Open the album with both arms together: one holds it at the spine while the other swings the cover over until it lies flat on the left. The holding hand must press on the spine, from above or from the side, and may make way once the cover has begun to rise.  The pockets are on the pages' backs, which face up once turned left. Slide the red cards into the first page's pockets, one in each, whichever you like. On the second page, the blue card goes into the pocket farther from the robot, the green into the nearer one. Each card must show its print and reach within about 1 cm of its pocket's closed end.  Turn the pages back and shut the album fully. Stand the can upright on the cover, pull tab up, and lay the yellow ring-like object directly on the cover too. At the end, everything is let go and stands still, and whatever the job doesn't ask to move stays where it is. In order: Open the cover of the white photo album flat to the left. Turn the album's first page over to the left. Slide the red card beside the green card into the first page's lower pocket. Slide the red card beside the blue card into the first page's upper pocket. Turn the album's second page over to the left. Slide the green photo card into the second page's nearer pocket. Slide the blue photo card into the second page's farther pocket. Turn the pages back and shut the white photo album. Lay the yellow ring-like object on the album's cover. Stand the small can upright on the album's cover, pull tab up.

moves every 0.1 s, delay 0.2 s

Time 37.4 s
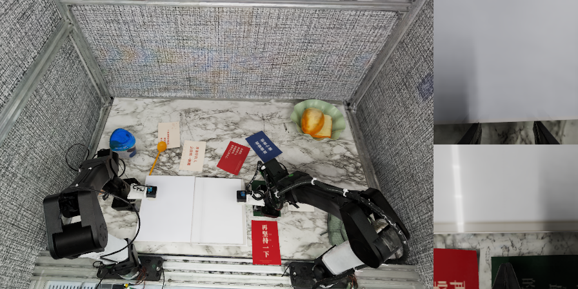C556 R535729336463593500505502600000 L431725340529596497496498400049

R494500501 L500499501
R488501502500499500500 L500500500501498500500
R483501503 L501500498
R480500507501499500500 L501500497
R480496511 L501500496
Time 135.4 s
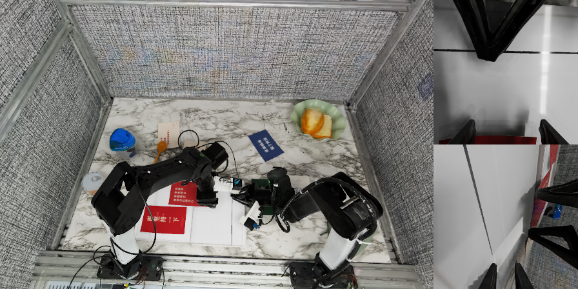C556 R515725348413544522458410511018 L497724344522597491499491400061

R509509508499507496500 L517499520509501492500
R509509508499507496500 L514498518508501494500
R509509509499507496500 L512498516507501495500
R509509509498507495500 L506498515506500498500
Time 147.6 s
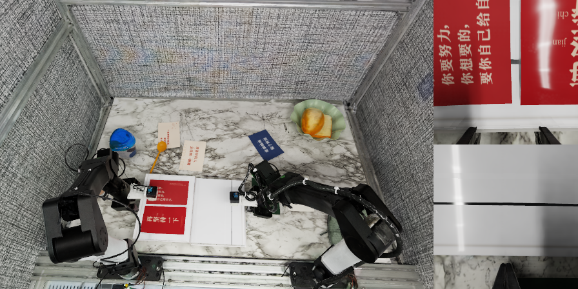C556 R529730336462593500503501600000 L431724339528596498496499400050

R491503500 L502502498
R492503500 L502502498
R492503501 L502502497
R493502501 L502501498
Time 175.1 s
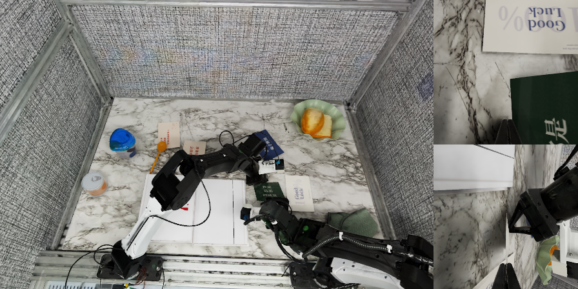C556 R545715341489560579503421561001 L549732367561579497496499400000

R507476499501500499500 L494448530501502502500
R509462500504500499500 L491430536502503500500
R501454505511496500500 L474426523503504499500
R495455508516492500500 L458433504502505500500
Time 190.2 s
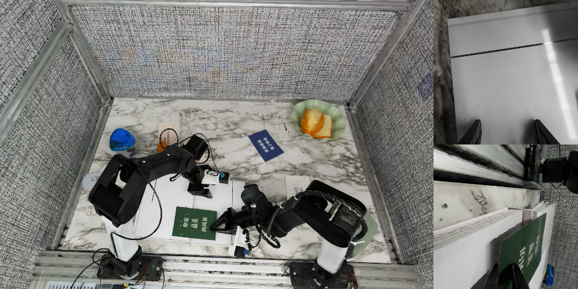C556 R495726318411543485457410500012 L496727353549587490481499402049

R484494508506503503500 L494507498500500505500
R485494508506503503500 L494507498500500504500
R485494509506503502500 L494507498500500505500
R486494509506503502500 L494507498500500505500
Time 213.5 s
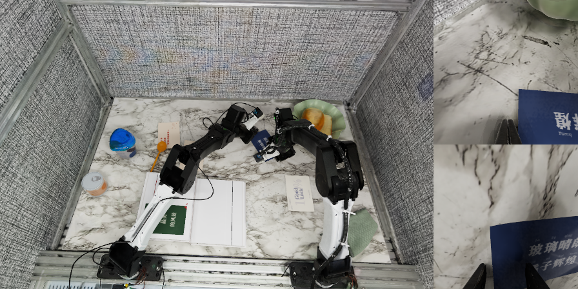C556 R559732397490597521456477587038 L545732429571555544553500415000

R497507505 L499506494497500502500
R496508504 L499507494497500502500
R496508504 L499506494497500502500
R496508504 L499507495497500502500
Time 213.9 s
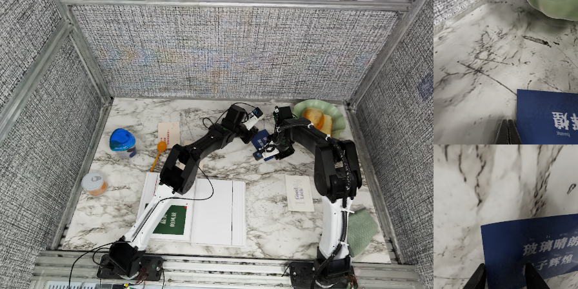C556 R559732398490597522457476587038 L545732429571555544553500415000

R495508504 L499506494497500502500
R495503505 L499506494497500502500
R494498507 L499506494497500502500
R493491508499499499500 L499506495497500502500
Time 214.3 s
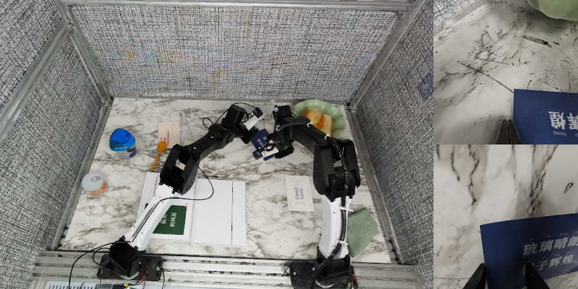C556 R559732399490597520457477587038 L545732429571555544553500415000

R492485509499499499500 L499506495497500502500
R491476511 L499506494497500502500
R490467513504499500500 L499506495497500502500
R489462517507499501500 L499507494497500502500
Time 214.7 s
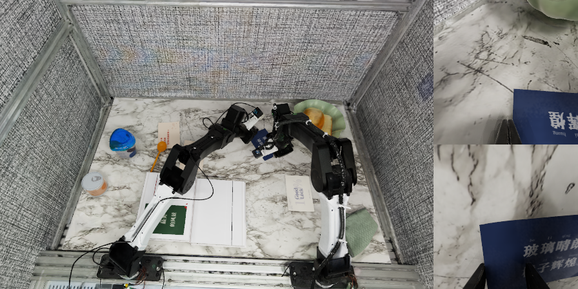C556 R559731399492599515457483589038 L545732429571555544553500415000

R488463519508499502500 L499506494497500502500
R487464521509499502500 L499507494497500502500
R486470523514499505500 L499506494497500502500
R485476524518499507500 L499507493497500502500
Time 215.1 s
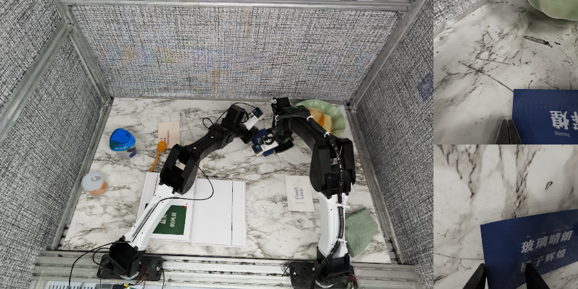C556 R558725400492599514457484589038 L544732429571555545553501415000

R486480522517499507500 L499507493496501502500
R485474524523499511500 L500507493496501502500
R484467526528499514500 L500506493496501502500
R485464526534499517500 L500506492496501502500
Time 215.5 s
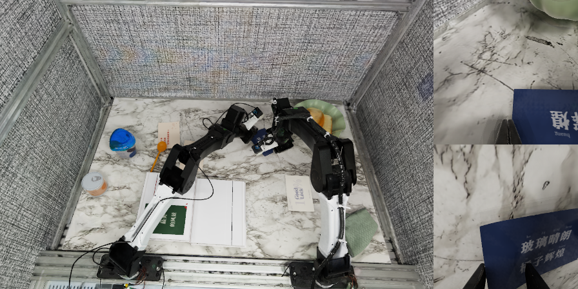C556 R558727400491598518458480588038 L544732429570554546554502416000

R487461527536499518500 L500507492496501502500
R488460527537499518500 L500506493496501502500
R491459527538499518500 L500506492496501501500
R493458525536500518500 L500506492496501501500
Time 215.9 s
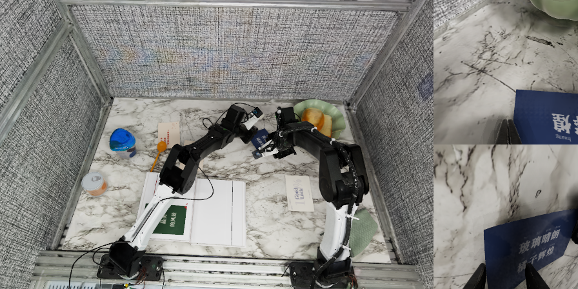C556 R556727399480590538461457581038 L544732429570554546554502416000

R495457522535500517500 L500507492496501502500
R496456522531500514500 L500507492496501502500
R496457522525500511500 L500507493496501502500
R495458522519500507500 L500507492496501502500
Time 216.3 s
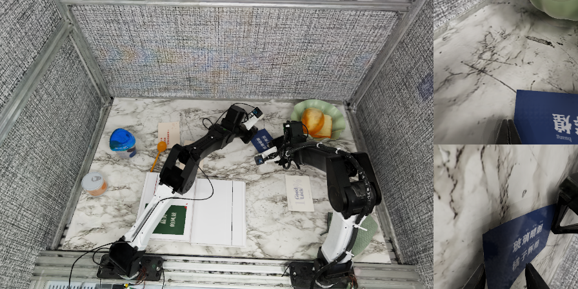C556 R556727399470576557468436569038 L544732429570554546554502416000

R496461519515500505500 L500506492496501502500
R497466514512500504500 L500506492496501502500
R498470511510500503500 L500507493496501502500
R499475508508500503500 L500506493496501502500
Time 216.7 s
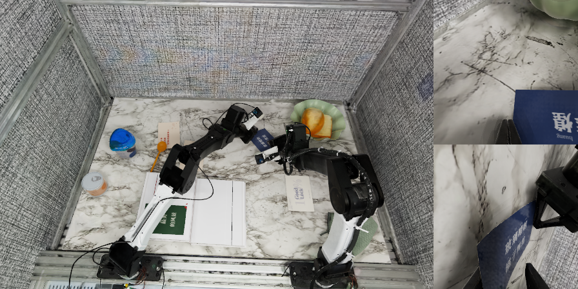C556 R555724402468570564470428563038 L544732429570554546554502416000

R500486505504500502500 L500506492496501502500
R501496502 L500506493496501502500
R501502500 L500507492496501502500
R500502499 L500506492496501502500
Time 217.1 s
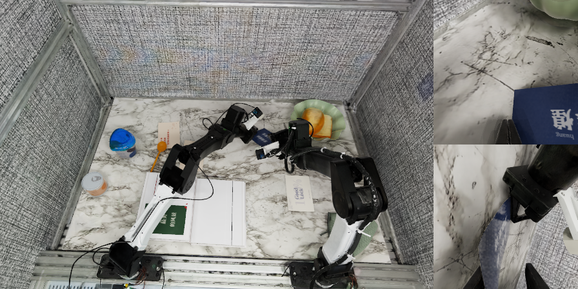C556 R554716405466563570472422556038 L544732429570554546554502416000

R500502500 L500507492496501502500
R500502500 L500507492496501502500
R500502500 L500506492496501502500
R500502500 L500506493496501502500
R500502500 L500507492496501502500
R500502500 L500506493496501502500
L500506492496501502500
L500506493496501502500
L500506493496501502500
L500506493496501502500
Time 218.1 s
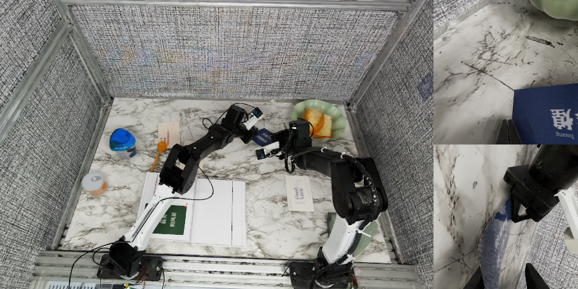C556 R555717405465563569472423557038 L544732429570554546554502416000

L500506492496501502500
L500506493496501502500
L500507493496501502500
L500506492496501502500
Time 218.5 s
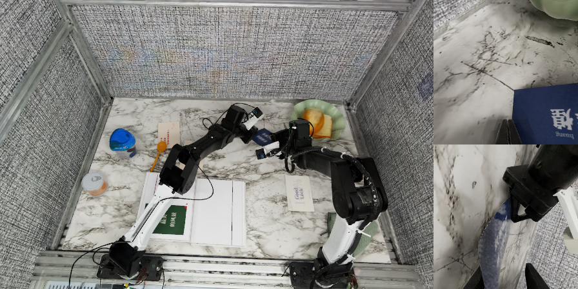C556 R555716405465563569472423557038 L544732429570554546554502416000

R500502500500500499461 L500506493496501502500
R500502500500500499461 L500507492496501502500
R500501500500500500483 L500506492496501501500
R501504498 L501507492496501501500
R501504498 L501507492496501501500
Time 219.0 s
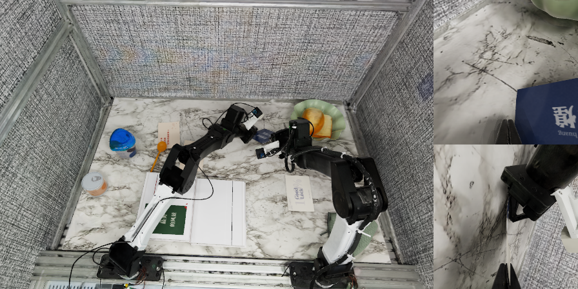C556 R554716406465563570472422556001 L544732430570554546554502416000

R501504498 L502506492496501501500
R501500498 L497492493495500502500
R501496498 L492478494494499503500
R501493498 L488465494493498503500
R501493498 L490463497495498502500
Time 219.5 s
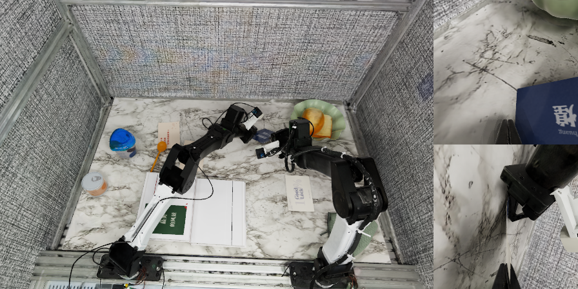C556 R554715406465563570472422556001 L543732429569557545554501416000

R501478497501501500500 L482446495497496501500
R501463497503501501500 L477427492499494500500
R501464497503501501500 L481427496502495498500
R500467502505501502500 L494429506508496494500
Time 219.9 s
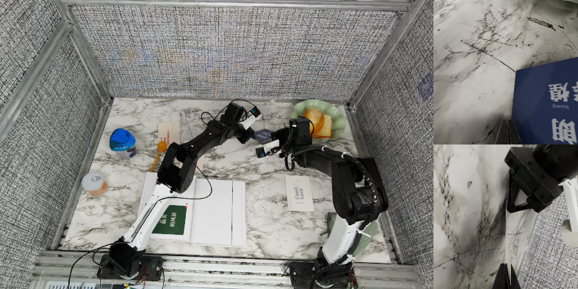C556 R554715405465564568472423557001 L538732424563567539556496417000

R498465505509498504500 L496427506512496491500
R497472504508498503500 L500429509514497490500
R498473503508498503500 L504423515516498489500
R498475503508498502500 L512423526519498487500
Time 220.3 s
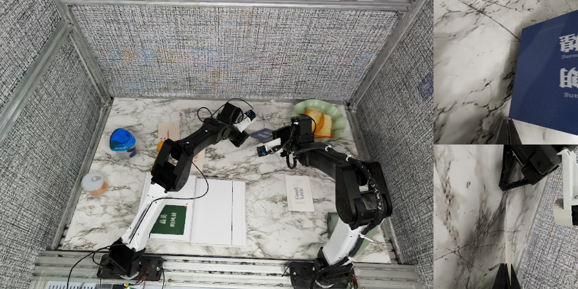C556 R554710404465564568473423558001 L529732416554578532559492420000

R498477503507498502500 L514424528520498487500
R498479503507499502500 L514423528520498486500
R499480503506499502500 L514423528520498486500
R499482502506499501500 L514425528520499487500
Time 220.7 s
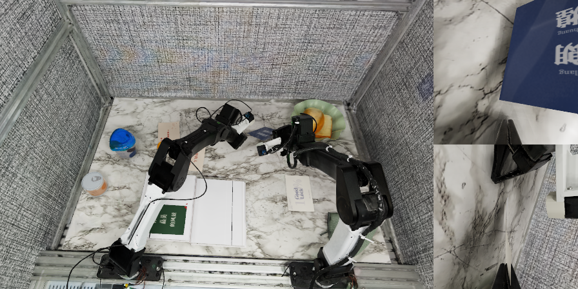C556 R554709404464563569473422556001 L529732415554578532560492420000

R500489501504499501500 L514433525518499488500
R498491500504497502500 L502445510514498491500
R496490498505495503500 L490459494509497494500
R496493497504495503500 L487476490505498497500
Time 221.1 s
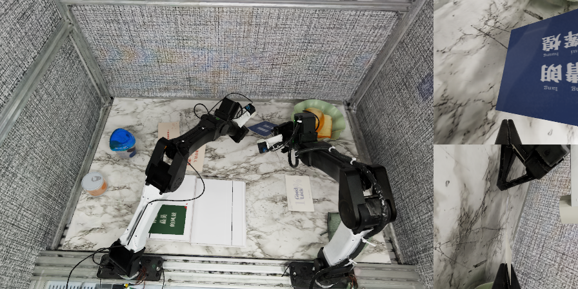C556 R554703406462558572474418551001 L531719418558571539560495420000

R492496490504493503500 L483485486504497499500
R489500484503491503500 L480492484503496500500
R486504479503489503500 L474498474500495502500
R488502484503491503500 L481494485502496500500
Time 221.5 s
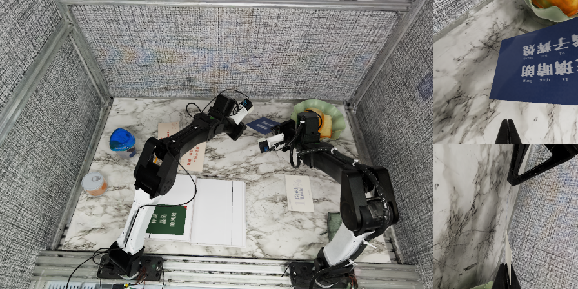C556 R553700405457552573475415546001 L526710413559568542561495421000

R486503483503490503500 L482488487503496500500
R484504480503488503500 L479489484503496500500
R482507474502486503500 L474493476501496501500
R485506479502489502500 L480494483501496501500
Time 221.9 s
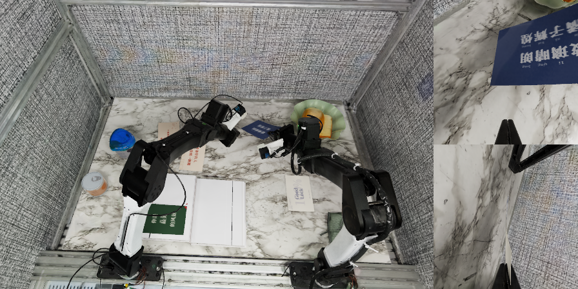C556 R549700400448548571474412541001 L519708404556571543564495424000

R484505478502489503500 L481493485502496501500
R483505477503488503500 L479496481501496501500
R480507472502486504500 L472499472499496502500
R482506477502488503500 L479498482500496502500
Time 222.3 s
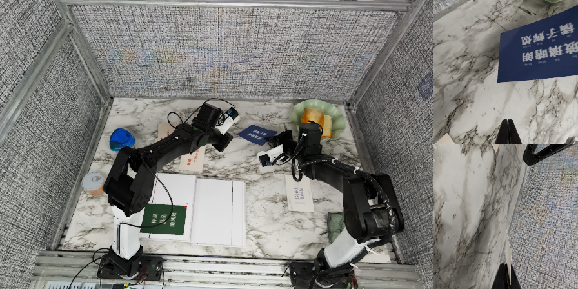C556 R546701394440545566474411536001 L511704396554572544567496426000

R480506476502487503500 L479496482499496502500
R479505474503487503500 L478500478498496502500
R477506470502485503500 L471504469496495504500
R481505476502488502500 L477504477497496503500
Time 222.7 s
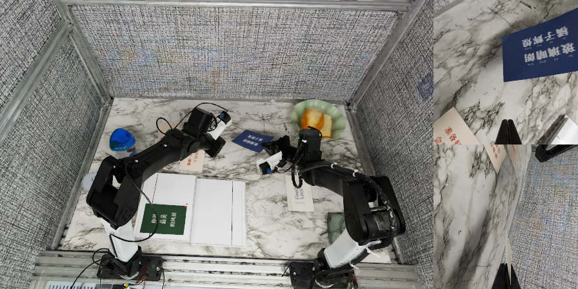C556 R542702389432541561474409532001 L504700389552572546569496428000

R482504476502488503500 L478501479498496503500
R481505474502487503500 L476503477497496503500
R479507469502486503500 L470506469495496504500
R482506475501488502500 L477505477496496504500
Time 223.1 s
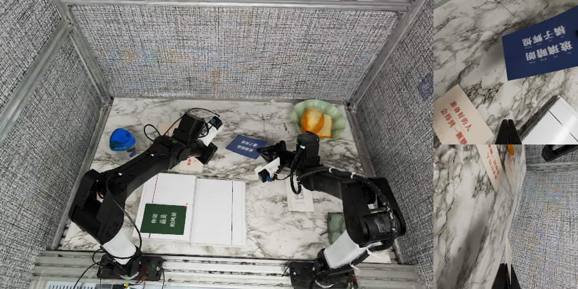C556 R537703382423536553474407525001 L496697379548574546572496431000

R482504475501488503500 L477504477496496504500
R481503474502487503500 L476506474496496504500
R479505468502486504500 L471507467494496505500
R483505473501488502500 L477506475495497504500
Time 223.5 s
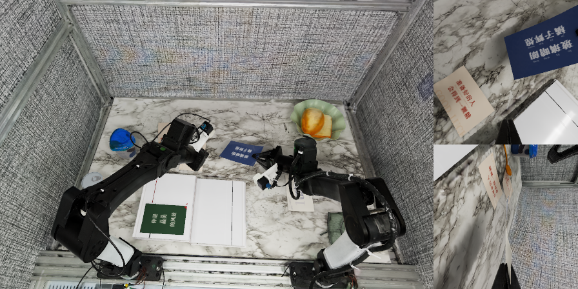C556 R532703376417532545475405520001 L488694371545576546575496433000

R483504474501488503500 L478505476495496504500
R482502474502488503500 L476509472494496505500
R480504468501486503500 L472510465493495505500
R484506474500489502500 L478508474495496504500
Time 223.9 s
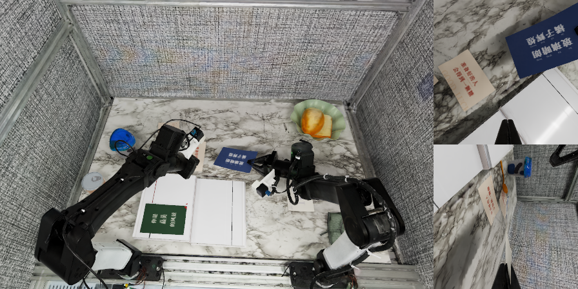C556 R528703370412528537476404516001 L482692364543577547576496436000

R485505474500489503500 L483510471495496505500
R484505473501488503500 L488515466493495506500
R480506468500486503500 L488517458492494506500
R484507475499489502500 L492514469493496505500
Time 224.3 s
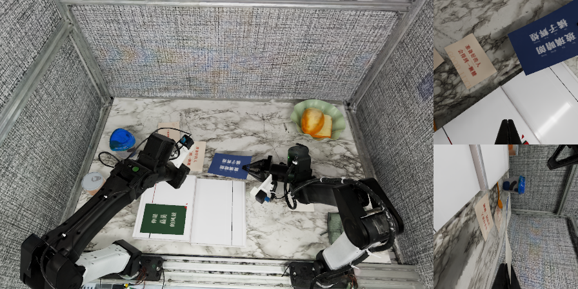C556 R523702364407524528478403510001 L475690354539579547579497439000

R485510476498490502500 L498518471494494505500
R485513476497490501500 L506524471493494506500
R482515473496489501500 L512527463493494507500
R486516478495491500500 L505520476495492506500
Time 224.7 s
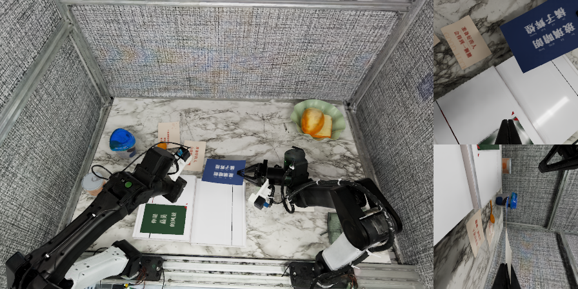C556 R518700357404519519481402502001 L474691343536582545581497441000

R485518483495494500500 L506519479496490505500
R484521487495496499500 L510521479497489505500
R481524487495496499500 L517525472496491506500
R486522491495498498500 L511522481497491506500
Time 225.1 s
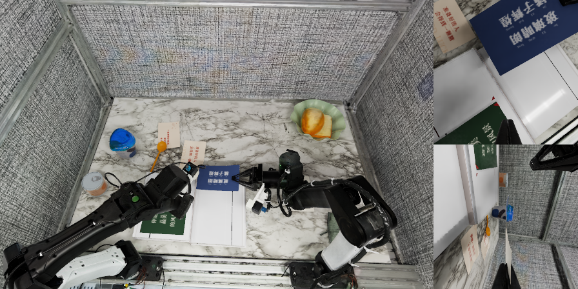C556 R513700353402516511483401499001 L478695332533585542582497443000

R491523496495500498500 L509523484498489506500
R494525499495502498500 L510524482498489506500
R494529499495502498500 L516527475498490506500
R495526498495502497500 L510524483498491506500
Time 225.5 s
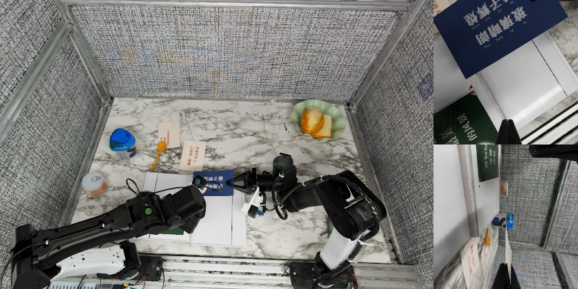C556 R509703350401515506485401498001 L484699323529587540584497445000

R496524498495502497500 L504527492500491505500
R497523498496502497500 L501530498501492503500
R497526497495502497500 L501534499502495504500
R498524497494501497500 L502527500502497503500
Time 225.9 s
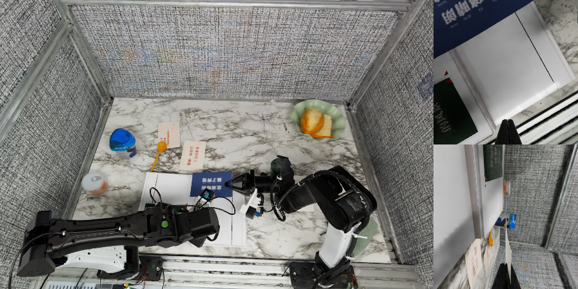C556 R508707351401515506485401498001 L488705315525589538586498449000

R498521496495501497500 L503521503503498502500
R498519496495501497500 L503519504503498501500
R499519496494501497500 L501521504503499502500
R499520496494501497500 L500521503503499503500
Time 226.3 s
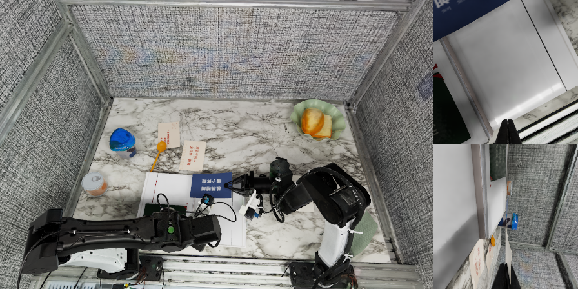C556 R508709351401515506485401498001 L488711314523589538588498452000

R499520496494501496500 L500519503503500503500
R499520496494501496500 L500517503502500503500
R499520496494501496500 L499518504502500503500
R499520496494501496500 L499518504502500503500
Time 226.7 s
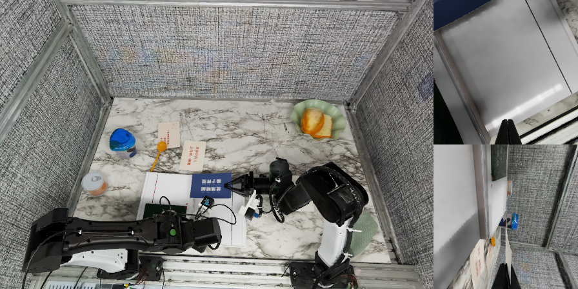C556 R507710351401515506485401497001 L489715314523589539588498452000

R499520496494501496500 L498516503502500504500
R499519496494501497500 L498513503502500504500
R499518496494501497500 L498510503502500504500
R499515496495502497500 L497510503502500504500
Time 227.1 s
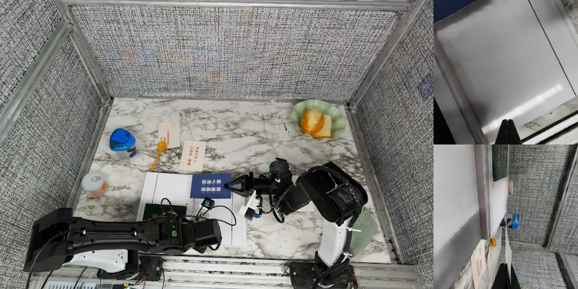C556 R507711351401515506485401498001 L489717314524589539588497452000

R499508498497501498500 L496510503502500504500
R500504500 L496510503502500504500
R500502501 L496508502502500504500
R500502500 L498505502
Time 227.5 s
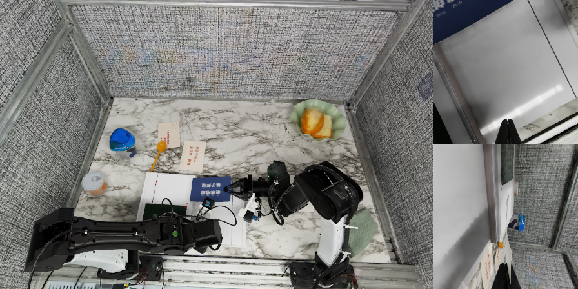C556 R507715350402517506483402502001 L489718315523589539588499453000

L500501501
hold
hold
hold
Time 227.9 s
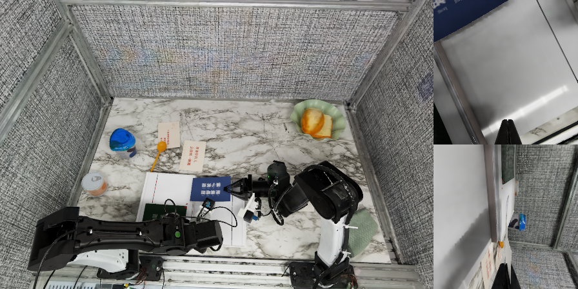C556 R507715350402518507483402502001 L488720315521589541588501453000

hold
hold
hold
hold
hold
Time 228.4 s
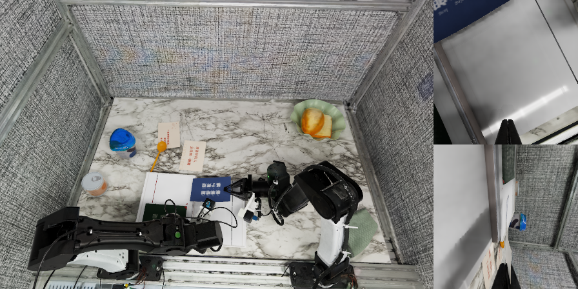C556 R507715350402518507482402503001 L489719315521589541588501453000

R501503501 L499508500
R501506501 L499514500
R501509501 L500518500
R500509502 L502516500
R501508501 L505515501
R501507501 L505515501500500497500
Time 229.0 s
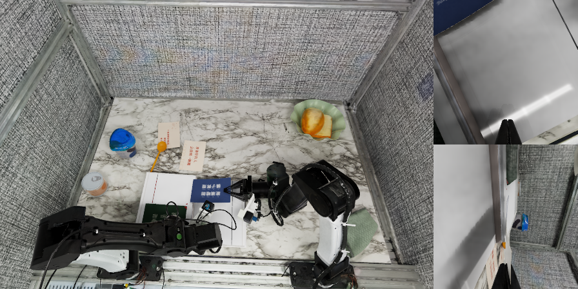C556 R507717350402517506483402502001 L487725315518590540588503453000

R502506501 L505510501
R502506501 L501509499
R501506501 L497509497
R501506501 L495509496497501502500
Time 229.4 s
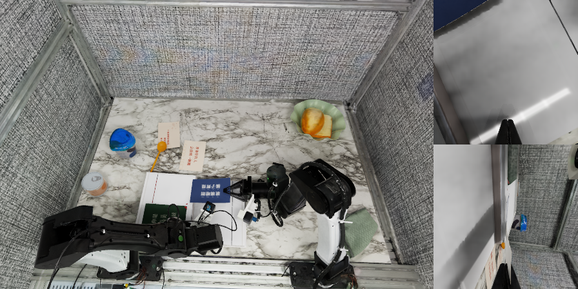C556 R507718350402517506484401501001 L489726316522588543588501453000

R498505501 L495509496497501502500
R494504501 L494509495497501503500
R491503501 L494508495497501503500
R489503500 L493508495497501504500
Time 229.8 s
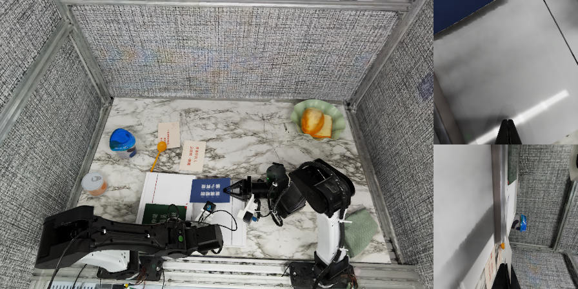C556 R507718350401516506484401501001 L490726316523587543588500453000

R491503500 L493508495497501504500
R492503500 L493508495497501504500
R491503500498502498500 L493508495496501504500
R491502501498502499500 L493508495496501504500
